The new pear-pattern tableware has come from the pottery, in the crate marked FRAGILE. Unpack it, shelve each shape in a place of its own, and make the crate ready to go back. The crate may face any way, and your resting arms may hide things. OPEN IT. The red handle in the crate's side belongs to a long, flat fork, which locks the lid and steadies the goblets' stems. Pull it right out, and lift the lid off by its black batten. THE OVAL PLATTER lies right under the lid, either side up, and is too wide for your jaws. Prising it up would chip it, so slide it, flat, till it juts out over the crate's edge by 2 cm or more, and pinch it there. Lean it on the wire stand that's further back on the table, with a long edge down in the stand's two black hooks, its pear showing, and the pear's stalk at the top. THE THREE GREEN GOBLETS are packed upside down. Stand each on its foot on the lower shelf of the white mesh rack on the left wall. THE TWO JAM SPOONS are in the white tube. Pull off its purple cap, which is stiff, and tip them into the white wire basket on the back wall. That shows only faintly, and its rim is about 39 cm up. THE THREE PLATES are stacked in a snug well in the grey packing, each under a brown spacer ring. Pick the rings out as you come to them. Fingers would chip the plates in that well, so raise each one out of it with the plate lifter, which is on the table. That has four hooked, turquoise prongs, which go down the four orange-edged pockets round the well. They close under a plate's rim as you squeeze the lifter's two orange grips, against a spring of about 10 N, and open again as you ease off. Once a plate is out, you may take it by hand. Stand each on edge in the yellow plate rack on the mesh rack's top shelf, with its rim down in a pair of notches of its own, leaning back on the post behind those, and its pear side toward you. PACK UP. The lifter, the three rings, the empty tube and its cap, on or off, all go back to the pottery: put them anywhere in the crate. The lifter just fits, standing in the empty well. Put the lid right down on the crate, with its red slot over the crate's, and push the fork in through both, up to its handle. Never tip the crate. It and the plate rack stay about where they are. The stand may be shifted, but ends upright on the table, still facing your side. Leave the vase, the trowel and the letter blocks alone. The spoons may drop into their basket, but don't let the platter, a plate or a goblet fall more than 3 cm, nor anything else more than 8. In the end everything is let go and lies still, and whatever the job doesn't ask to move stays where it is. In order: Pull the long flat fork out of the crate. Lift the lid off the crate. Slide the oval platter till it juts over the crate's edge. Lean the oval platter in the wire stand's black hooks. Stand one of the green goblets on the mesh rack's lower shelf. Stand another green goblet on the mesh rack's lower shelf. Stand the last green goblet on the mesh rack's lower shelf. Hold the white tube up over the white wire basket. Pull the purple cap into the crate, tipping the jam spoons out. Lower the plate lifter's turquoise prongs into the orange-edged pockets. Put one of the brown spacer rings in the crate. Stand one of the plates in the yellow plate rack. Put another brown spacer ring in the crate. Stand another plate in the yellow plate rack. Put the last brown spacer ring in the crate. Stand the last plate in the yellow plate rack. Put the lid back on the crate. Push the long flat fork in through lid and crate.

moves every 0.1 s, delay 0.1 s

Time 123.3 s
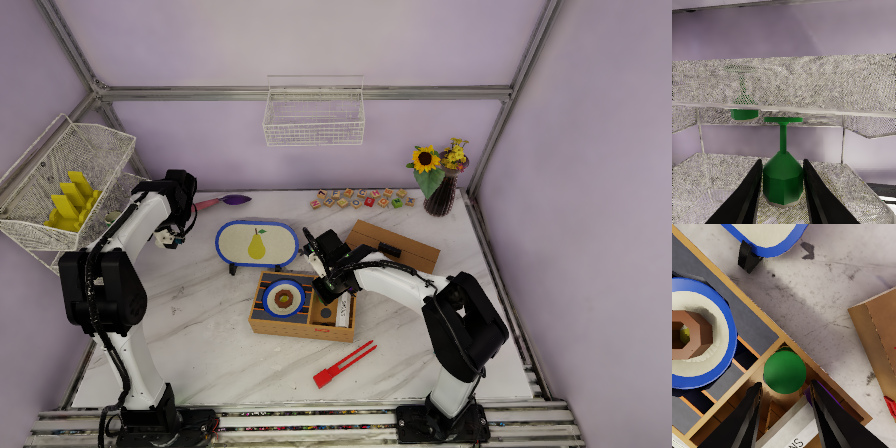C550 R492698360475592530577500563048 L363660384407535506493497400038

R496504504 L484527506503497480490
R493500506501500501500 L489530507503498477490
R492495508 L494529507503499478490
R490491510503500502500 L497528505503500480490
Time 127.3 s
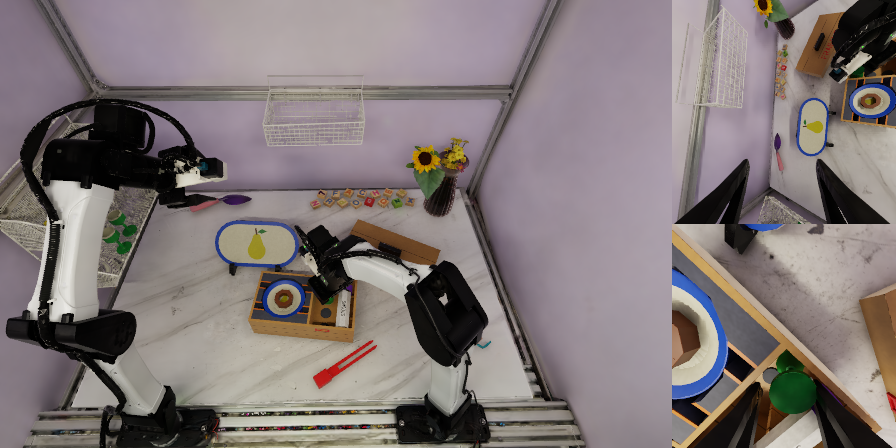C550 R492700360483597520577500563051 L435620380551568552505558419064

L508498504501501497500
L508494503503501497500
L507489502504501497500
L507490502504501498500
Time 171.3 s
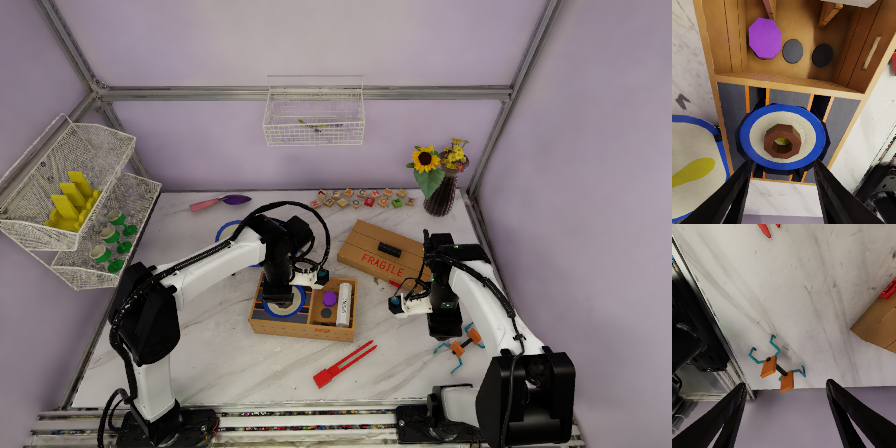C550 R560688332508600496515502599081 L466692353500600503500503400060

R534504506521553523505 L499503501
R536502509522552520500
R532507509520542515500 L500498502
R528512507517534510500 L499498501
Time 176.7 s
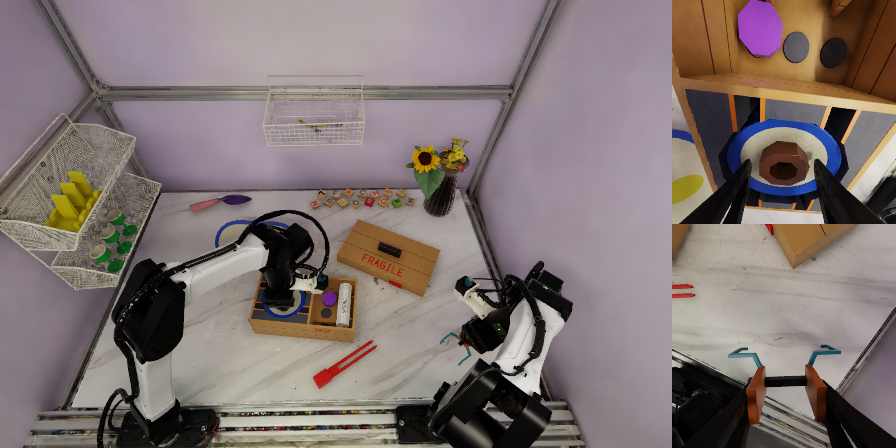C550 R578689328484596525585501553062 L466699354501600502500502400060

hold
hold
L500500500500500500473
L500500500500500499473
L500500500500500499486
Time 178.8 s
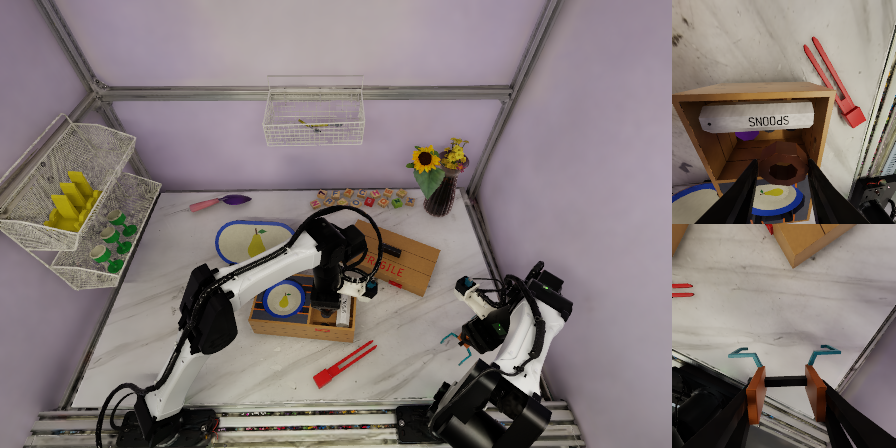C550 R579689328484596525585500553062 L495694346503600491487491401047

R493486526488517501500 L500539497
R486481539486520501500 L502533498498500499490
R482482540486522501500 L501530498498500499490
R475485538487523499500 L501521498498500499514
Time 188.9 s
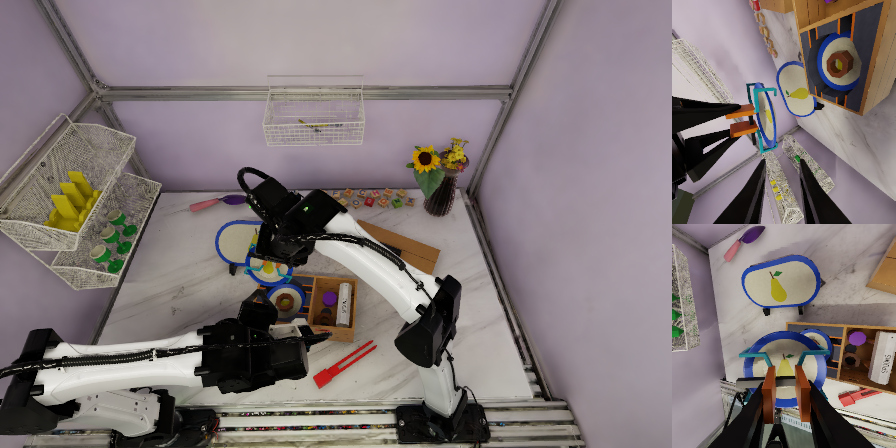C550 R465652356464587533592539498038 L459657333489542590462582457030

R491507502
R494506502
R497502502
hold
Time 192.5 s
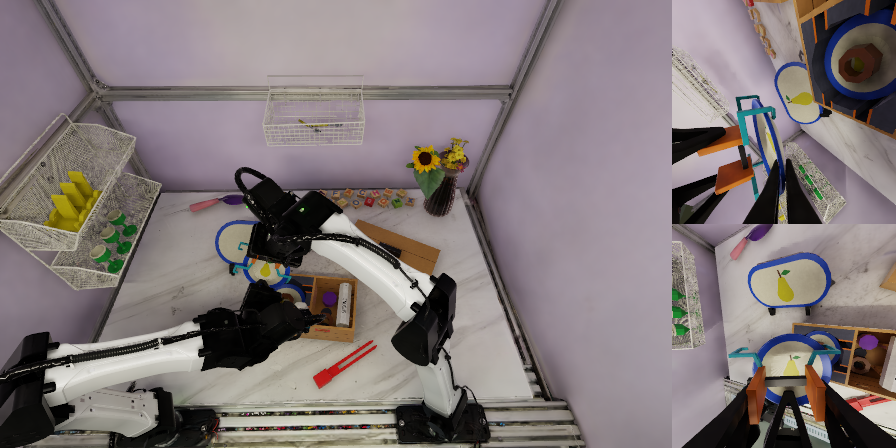C550 R462653358461586532591541500062 L457665346489541590459581458004

R500510520497498497500 L495496481502498500496
R501507525498500498500 L497497477
R500504526498500500500 L498496478502499501496
R499502515 L496494479502497500496
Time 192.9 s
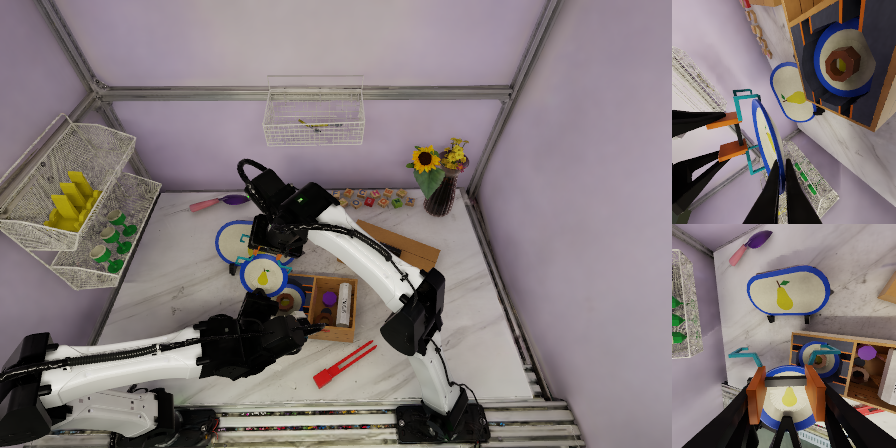C550 R461654365462586534591540500062 L457666341489543590459581457004

R500505504497498499500 L494493480503495500496
R504499507500499501500 L490499477503496503496
R505489517503500505500 L486505475503497506496
R525494513502505501500 L462501487503490507496
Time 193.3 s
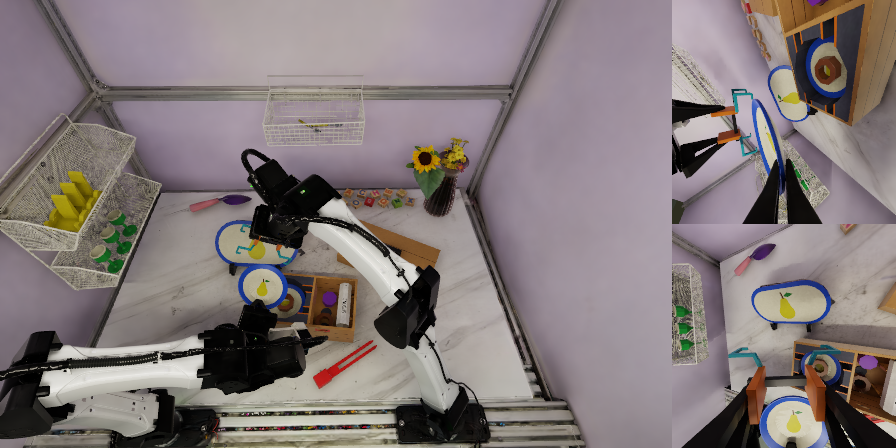C550 R461652370461585536591542500062 L457666334490544589463582456004

R546500506500510497500 L440495501504483507496
R565509492497513493500 L424491512504477506496
R573507485497516492500 L418487515505476505496
R575508485497517491500 L425481517509475499496
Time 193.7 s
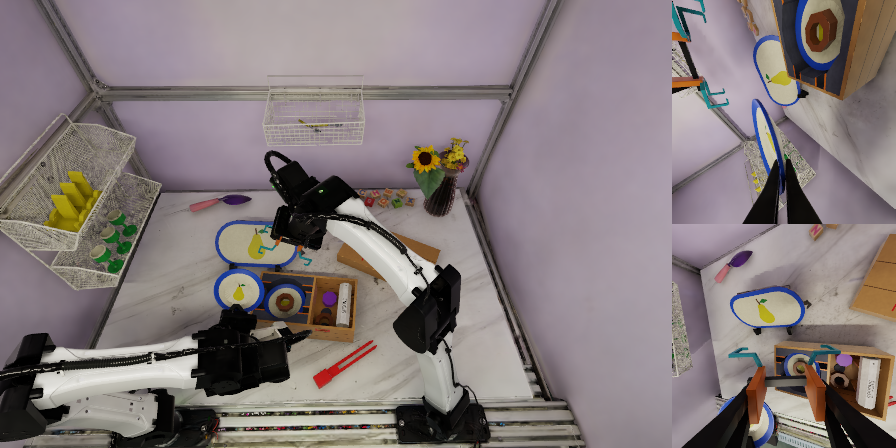C550 R476656370470588536593536491062 L442667334475544586471581450004

R575512486496519490500 L432478520513474495496
R575517486495519489500 L446466526521471487496
R577521483494519487500 L459455532527469480496
R578521482494519487500 L473447539534469476496
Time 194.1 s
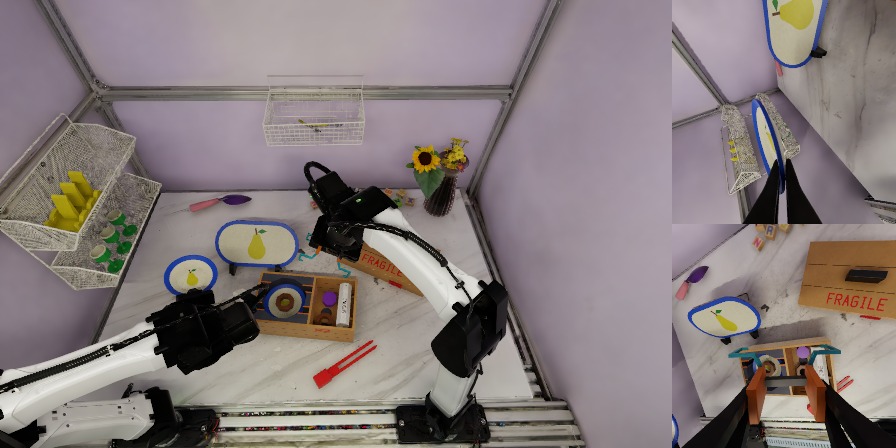C550 R500660366485592537593526473062 L420661341454540579498589454004

R579520481494519487500 L480440545540468472496
R579519481494518487500 L480439548543468472496
R578519480493518487500 L478439548545468471496
R576520479492518488500 L475438549547469471496
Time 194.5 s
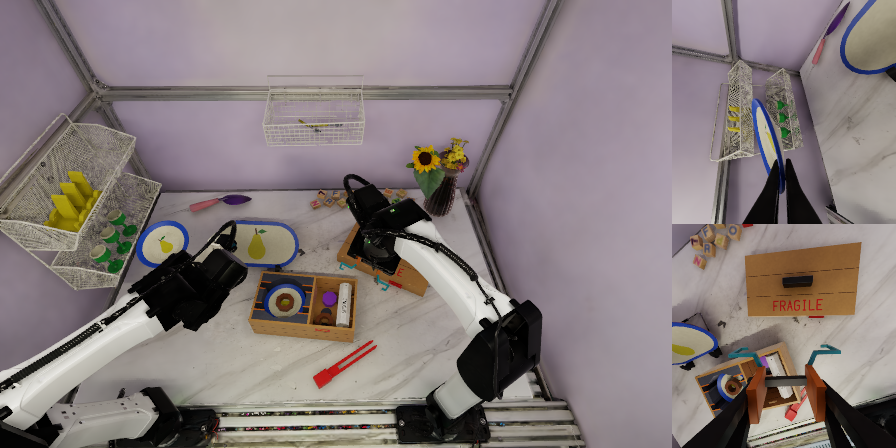C550 R524666362503594534588514455062 L411645354437531572536593492004

R574521477491518489500 L473438550549470471496
R551515481493512491500 L471441552550472473496
R527508485495506494500 L470445553550473474496
R509503490496501496500 L467450551550475476496
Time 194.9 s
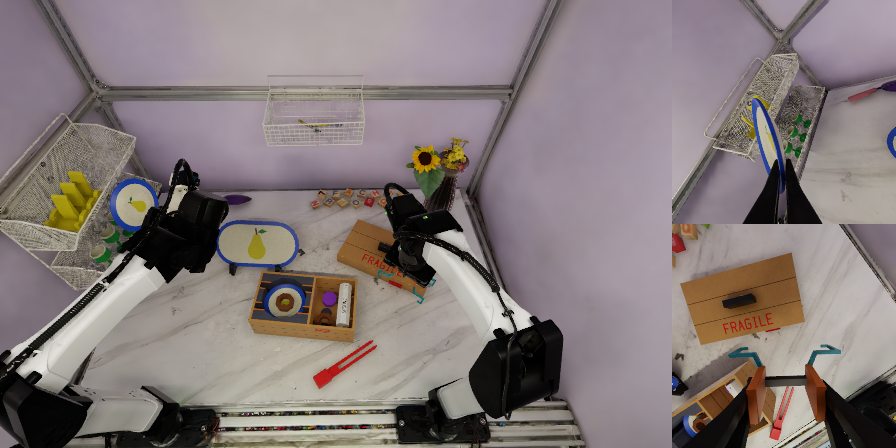C550 R545671358517595528578505438062 L401628370424521561555570545004

R504502490496499498500 L465453549550476477496
R504502490496499498500 L461458546546478482496
R503502490496499498500 L458460545542479485496
R503502491496500498500 L472474531529485491496
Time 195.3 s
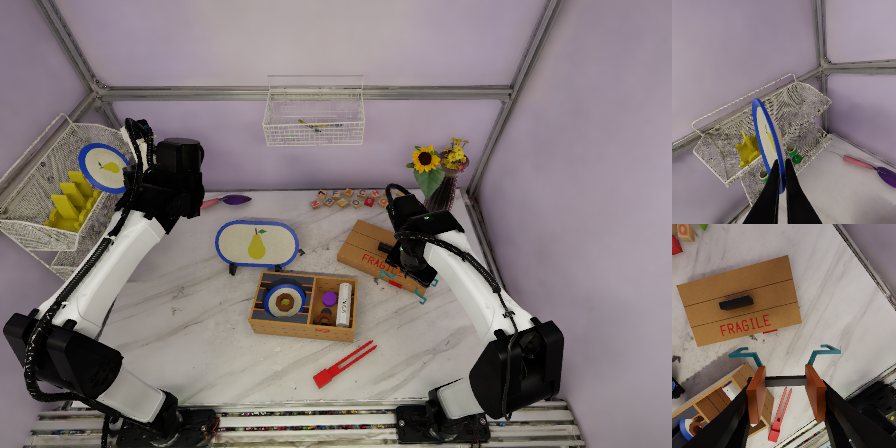C550 R545671358517595527578504438062 L388614386414513548550527582004

R503502493497500498500 L487488516517492495496
R501501495 L500498505507497498496
R500501498 L504500503503499500496
L504500503
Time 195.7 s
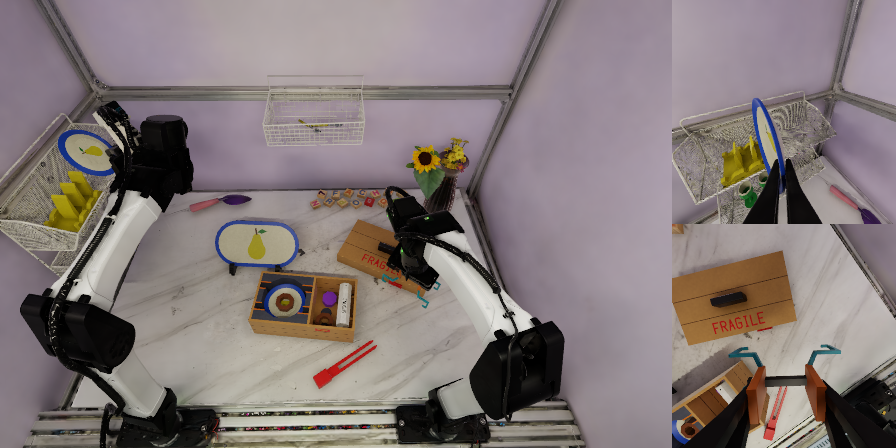C550 R546672356519595525578500438062 L382609391410511542543508590004

L504501503
L504502503
L504503503
L503503503
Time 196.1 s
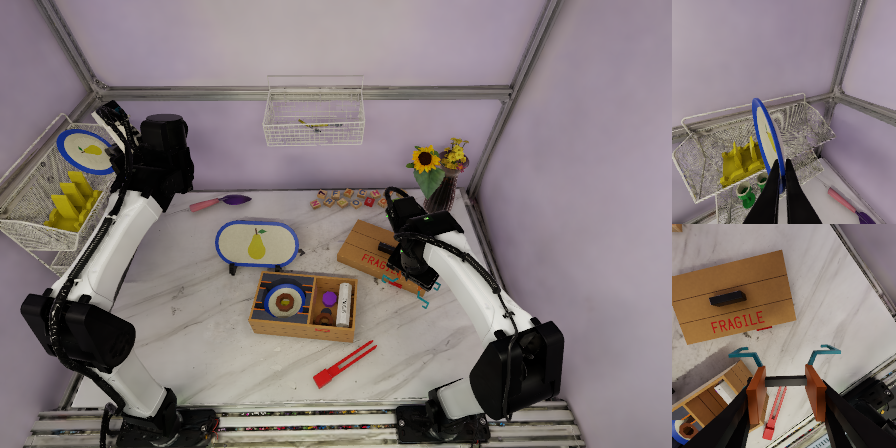C550 R546672355519595525579500438062 L382609391409510541542506590004

L502502503
hold
hold
hold
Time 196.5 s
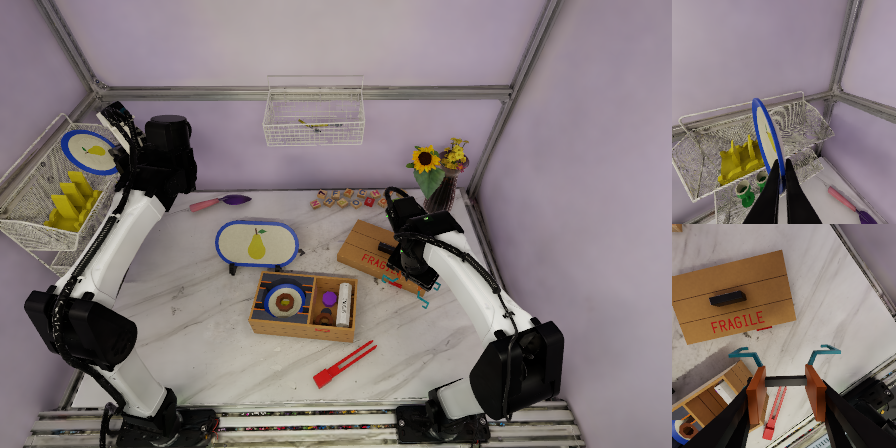C550 R546672355519595525579500438062 L383610392410510541542507590004

L500498499
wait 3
L487498503500504499496
L473496507501508499496
L461499505501508499496
L452501500501506498496
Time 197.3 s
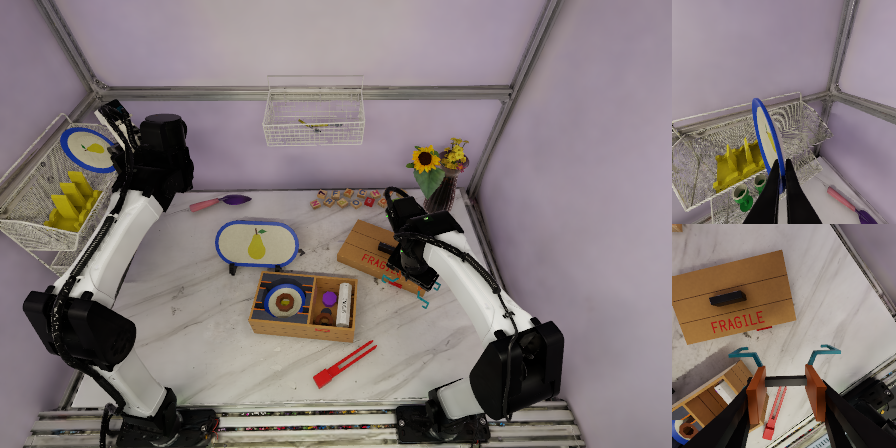C550 R546672355519595525579500438062 L379610393411510544545509589004

L458502496502505496496
L466505495503504494496
L479511496503504490496
L488517496504503487496
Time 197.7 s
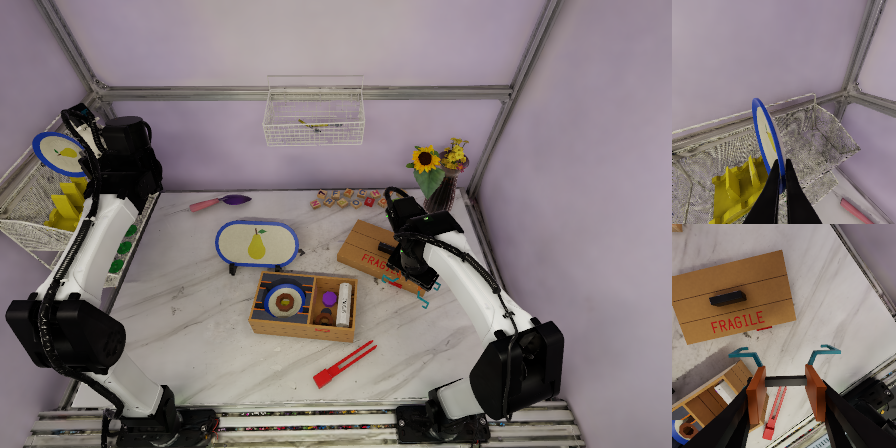C550 R546672355519595525579500438062 L365612393411513544545508589004

L495517496504502487496
L497513496505501488496
L496507496505501491496
L496504497504500494496
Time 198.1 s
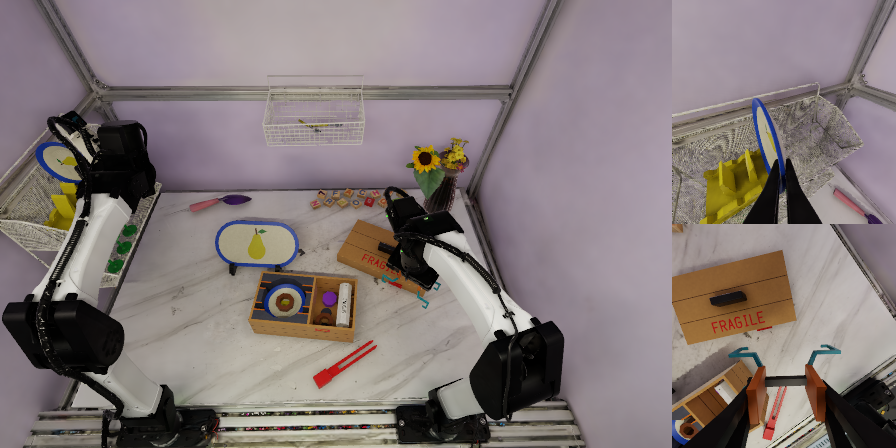C550 R546672356519595525579500438062 L364617392413521545546502589004

L496502497503500496496
L496500498503500497496
L496499498503500497496
L496499498502501497496
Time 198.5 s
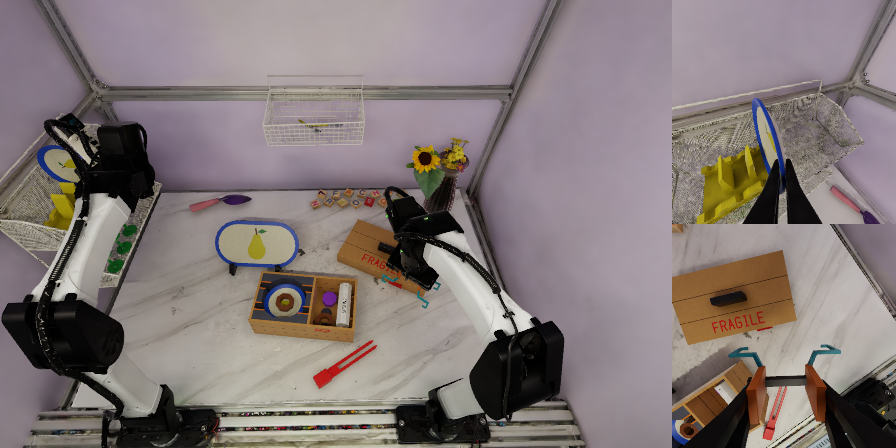C550 R546672356519595525579500438062 L364618392414523545546500589004

L497499499
L498499499
L500498499
L501498499
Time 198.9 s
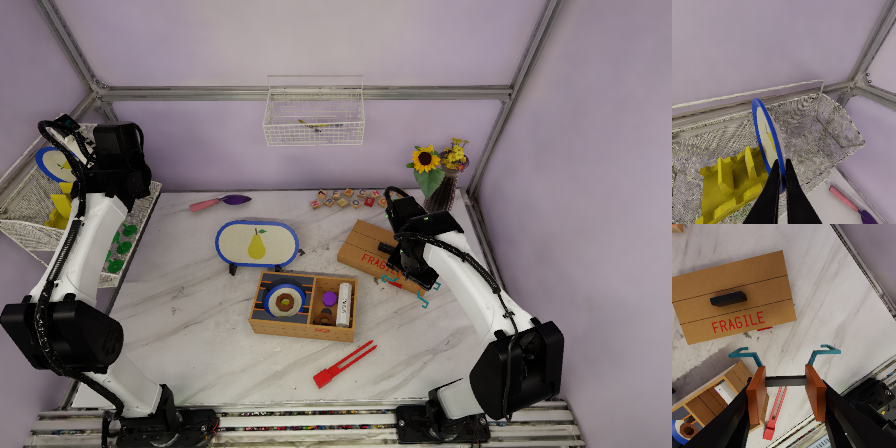C550 R546672356519595525579500438062 L363618392414525545546498589004

L501498499
L501498499
L501498499
L501498500
L501498500
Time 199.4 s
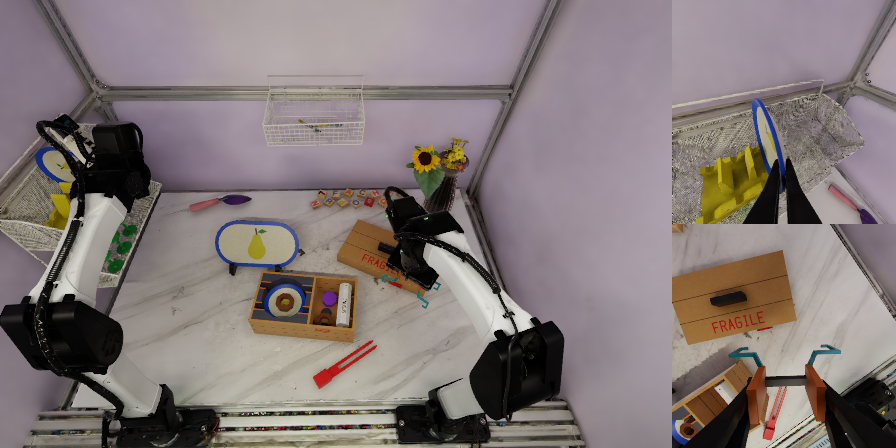C550 R546672356519595525579500438062 L363618391415525546547498588004

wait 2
L498510498499498494496
L496522496497497487496
L494527493493496486496
L492535491486496488496
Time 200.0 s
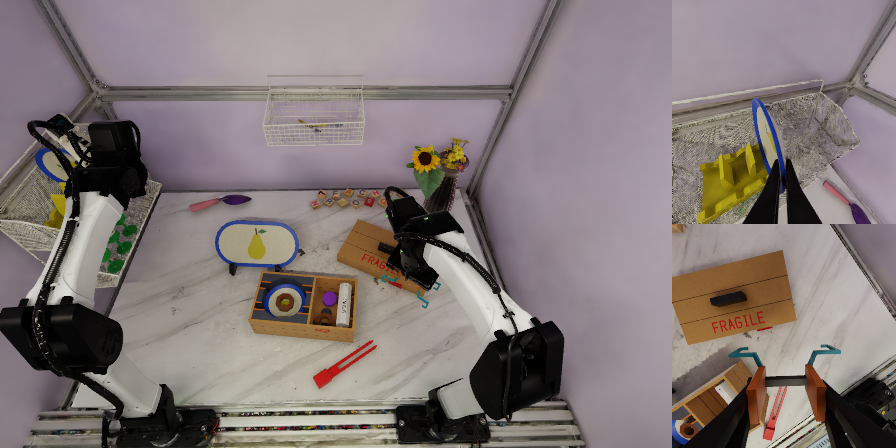C550 R546672356519595525579500438062 L363617390416529547546492588004

L494535501483497492496
L496528511483498495496
L497519512488498498496
L496516505491498499496
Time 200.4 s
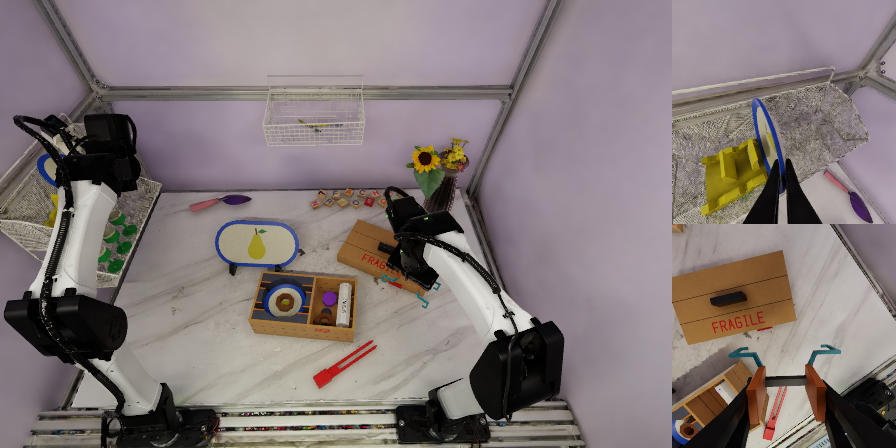C550 R546672356519595525579500438062 L362620391419539543544495589004

L497517500492498500522
L496515501493498500522
L496514501494498501517
L496515501494498501500
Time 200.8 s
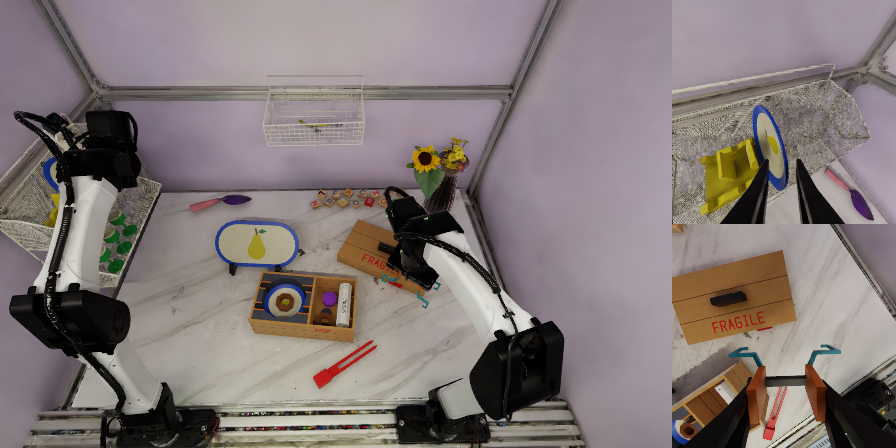C550 R546672356519595525579500438062 L362621391419541542545496589024

L496516502493498501500
L496516502493498501500
L496515501494498501500
L497510500496498501500
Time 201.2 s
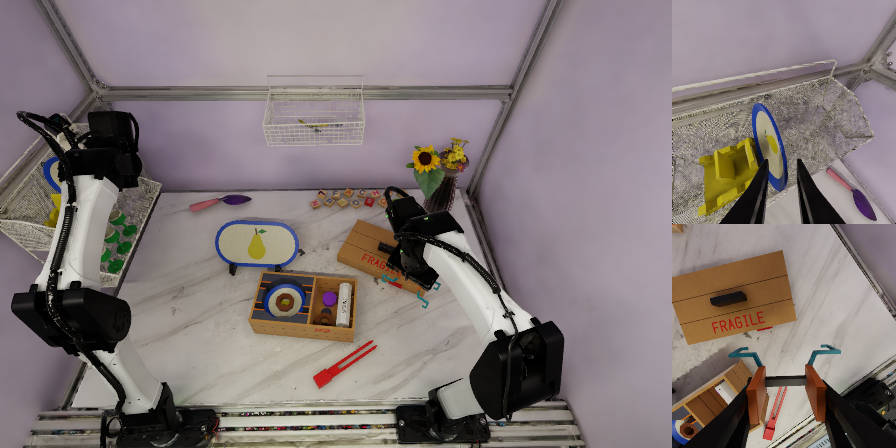C550 R546672356519595525579500438062 L361623392419542541544498590025

L508499490497497502500
L519492482497496502500
L532485479499496504500
L542476480502498506500
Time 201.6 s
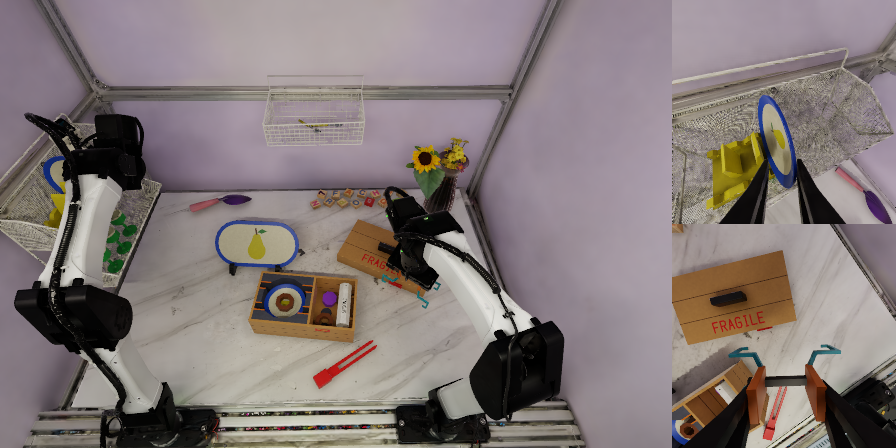C550 R546672356519595525579500438062 L363624389417543536541504591025

L557490484498506506500
L568505486492513505500
L571523479484522500506
L568532472479528496506
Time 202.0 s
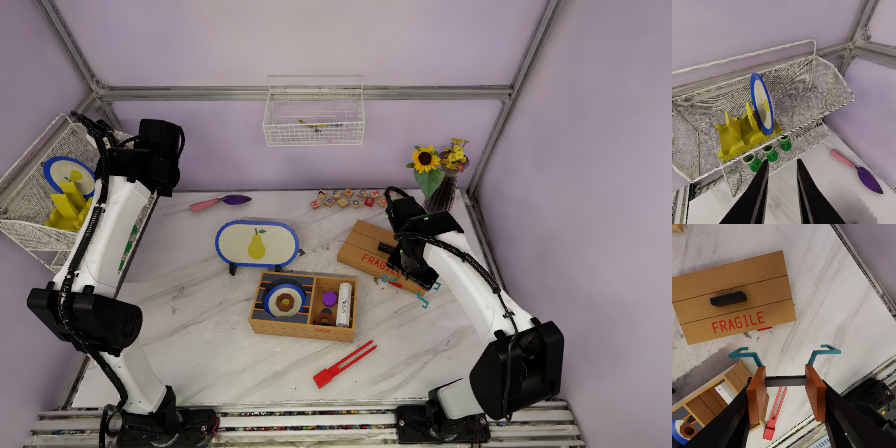C550 R546672356519595525579500438062 L382625387418541541549512586026

L562537466476531492508
L562539466474534490505
L565542468472536489507
L570547470470538489505
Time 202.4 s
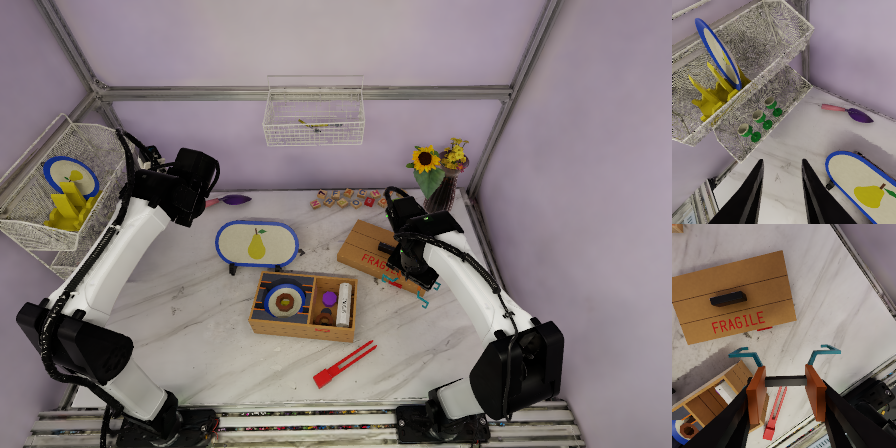C550 R546672356519595525579500438062 L401638378434556550572529563036

L571549470470539488507
L571549468469539488505
L571548466469539488507
L572548466468539488505
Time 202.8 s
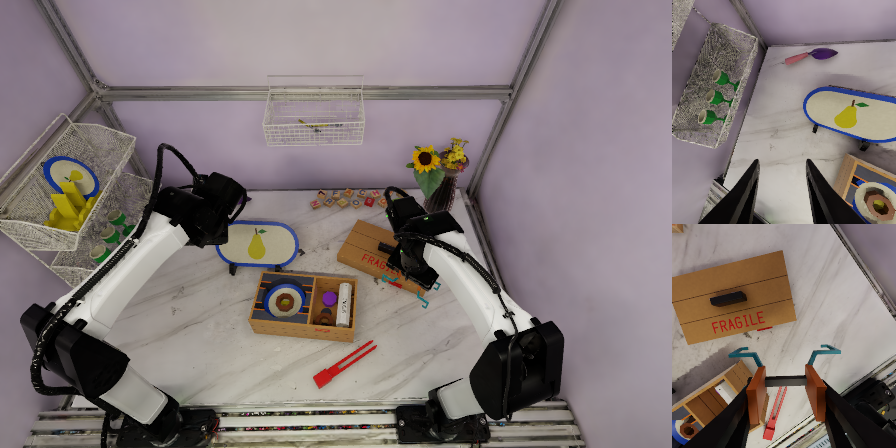C550 R546672356519595525579500438062 L421654371458577549591535522044

L572550465468539488507
L572552464467539489505
L572552464467539489507
L572547464468539488505
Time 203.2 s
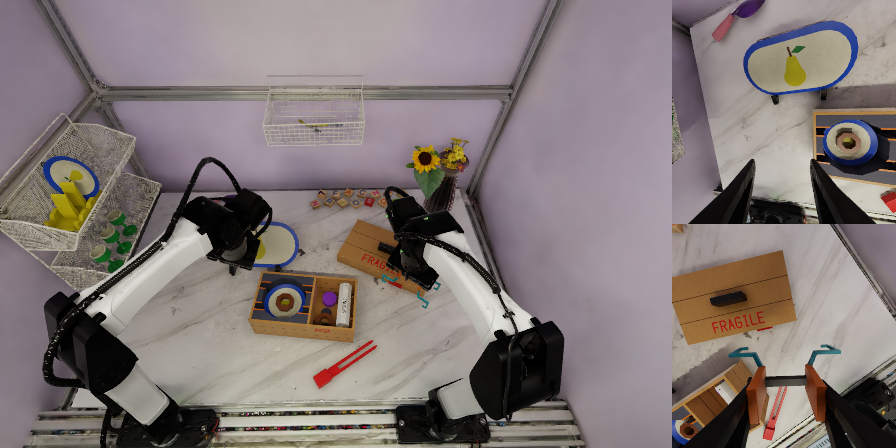C550 R546672356519595525579500438062 L441668363482592535594527479053

L570544471472536488506
L568541477477532488500
L551539483483523490500
L535538485488516492500
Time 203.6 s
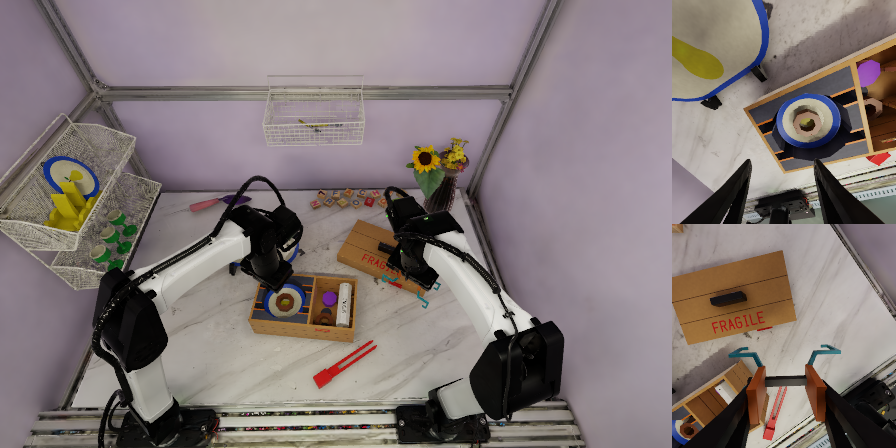C550 R546672356519595525579500438062 L459685357494599511582511444059

L520528489493509493500
L511521491495505495500
L510514494497504496500
L508510495497503496500
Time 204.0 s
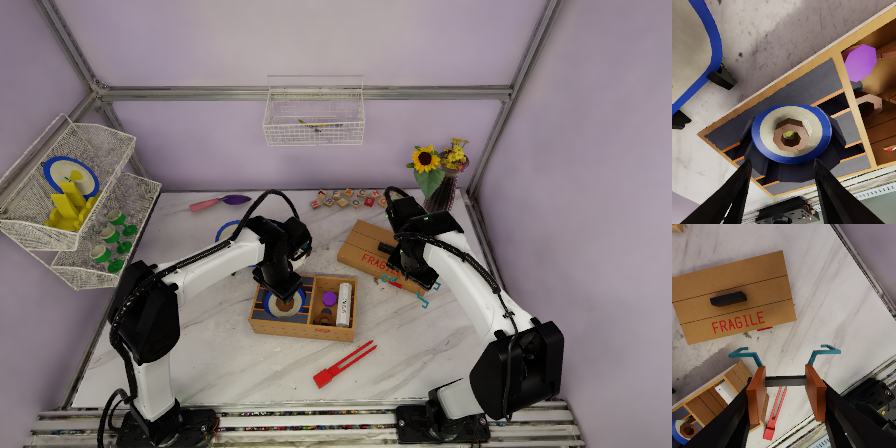C550 R546672356519595525579500438062 L463694355497600505578505438059

L507507494497502497500
L506505493497502497500
L507504493497502497500
L506503493497502497500
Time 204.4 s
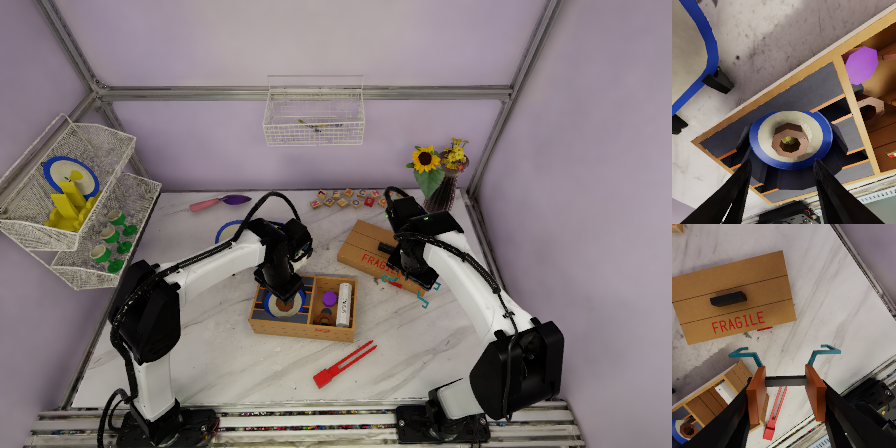C550 R546672356519595525579500438062 L464696355498600505578505437059

L507502493496502497500
L507502492496502498500
L505502493497502498500
L503501495
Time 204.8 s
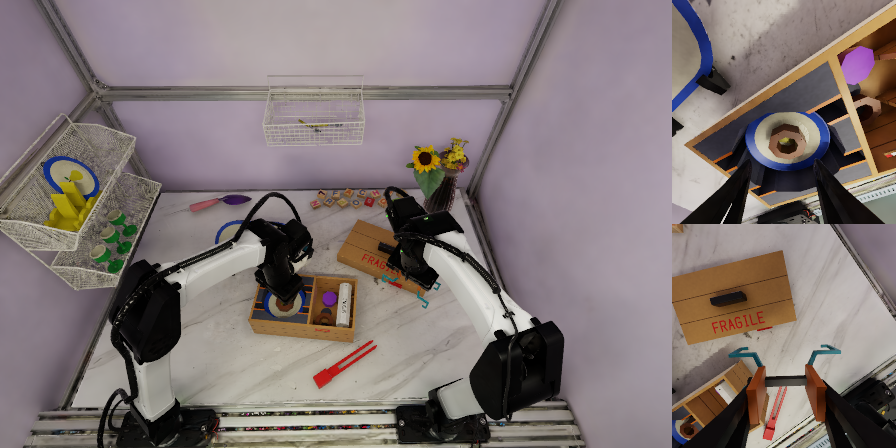C550 R546672356519595525579500438062 L464696355500600504577503437059

L502500496
L501500497
hold
hold
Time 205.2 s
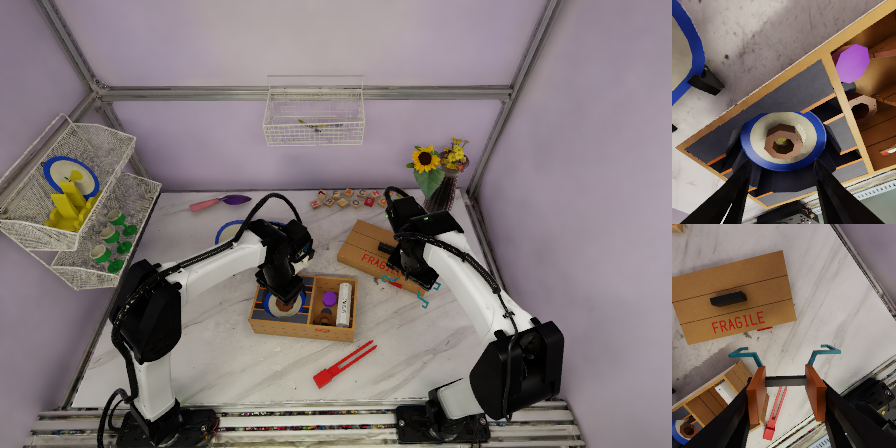C550 R546672356519595525579500438062 L465696354501600502577501436059

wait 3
L501506502
L503513505502500499500
L504517505
L504519505501500499500
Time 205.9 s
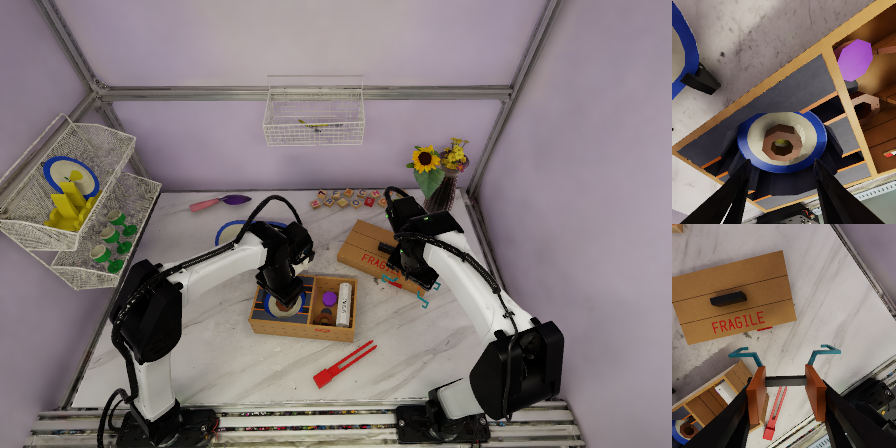C550 R546672356519595525579500438062 L465698353501600502577501436059

L504516505
L502514504501500500500
L502509503
L502506503
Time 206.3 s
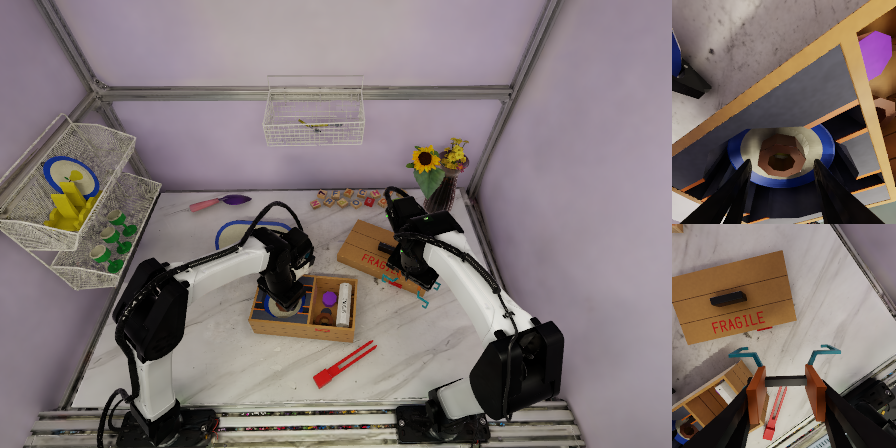C550 R546672356519595525579500438062 L465703353500600501577501436059

L502504504
L502503504
L501503503
L501503503
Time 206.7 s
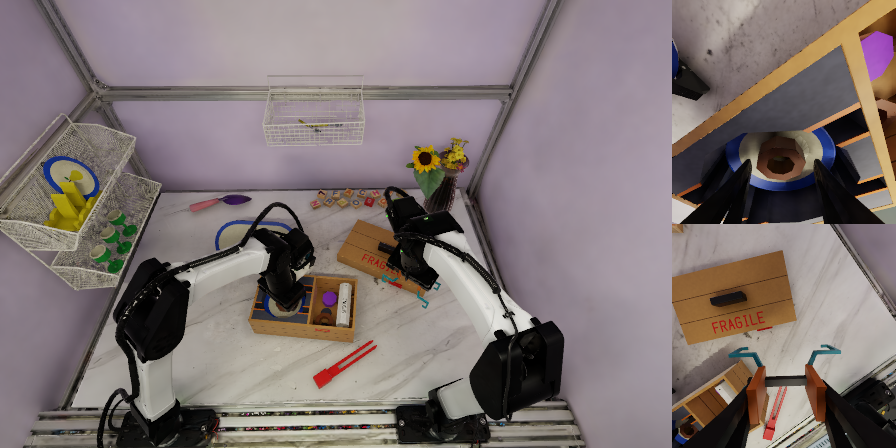C550 R546672356519595525579500438062 L465703353501600502576501436059

L501502503
L500502502
hold
hold
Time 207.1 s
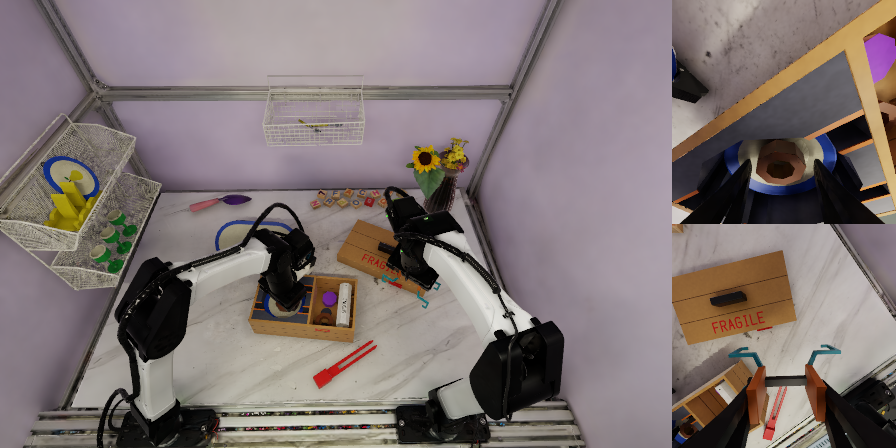C550 R546672356519595525579500438062 L465704354501600502576501436059

hold
hold
L500500500499499500474
L500500500499499500474
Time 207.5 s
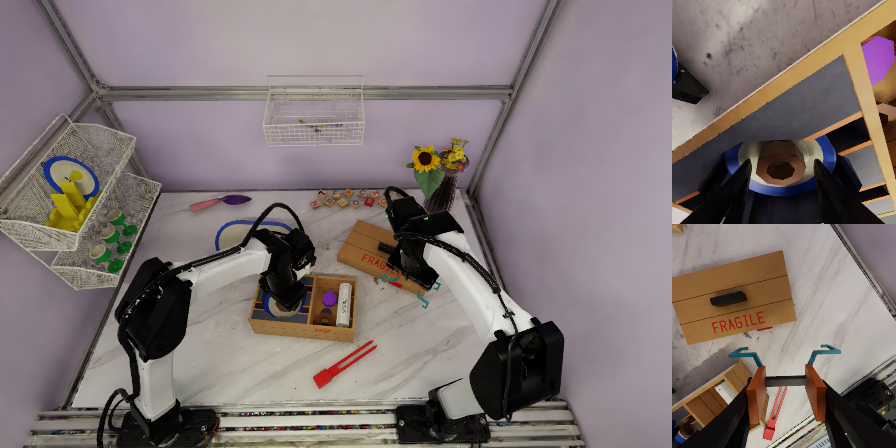C550 R546672356519595525579500438062 L466704354501600502576501436054

L500500500499499500485
L499499500500500500486
L499500500500500501486
L499500500500500501486
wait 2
L497481496498500501490
L493462492497500502490
